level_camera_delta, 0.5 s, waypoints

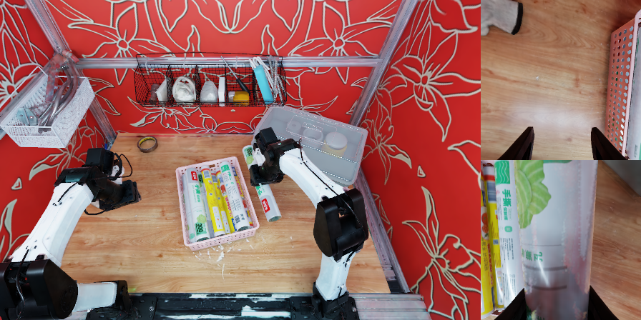R 65 730 514, -22 94 25, 95 15 27, 48. L -367 707 423, 7 94 32, 96 -16 24, 58. Camera 874, 0 77 64, 100 1 0

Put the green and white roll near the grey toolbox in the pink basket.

R483483520508503504485 L502507488495500497499
